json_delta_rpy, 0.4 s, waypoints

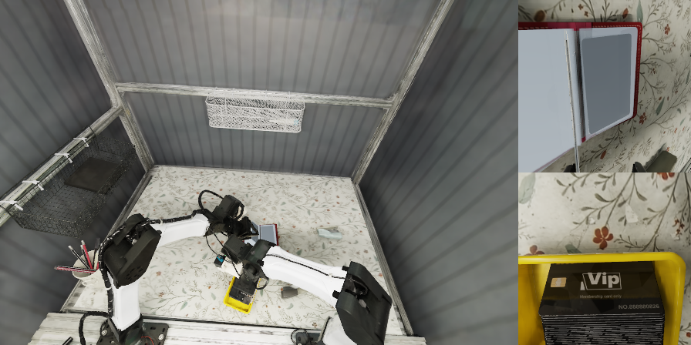R 155 -33 82, 5 17 -98, 95 -30 0, 95. L 337 -47 66, 14 -69 -71, 5 -71 70, 33. Camera -78 -69 843, 70 1 -71, 5 -100 3

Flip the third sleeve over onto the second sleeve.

{"right": {"position": {"x": 1.3, "y": 14.1, "z": -14.0}, "rotation": {"roll": 0.9, "pitch": -0.2, "yaw": 0.2}, "grip": 0.94}, "left": {"position": {"x": 1.7, "y": -35.0, "z": 10.0}, "rotation": {"roll": 0.1, "pitch": 0.2, "yaw": -0.1}, "grip": 0.35}}
